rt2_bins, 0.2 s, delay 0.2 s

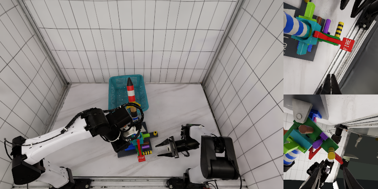R 140 -150 135, -12 96 -25, -95 -19 -25, 38. L 129 12 219, -6 -33 -94, -84 -49 23, 0. Camera -123 -60 886, 65 0 -76, 0 -100 0

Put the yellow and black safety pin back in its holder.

0 128 128 128 128 128 128 148 125 130 125 131 129 127 255
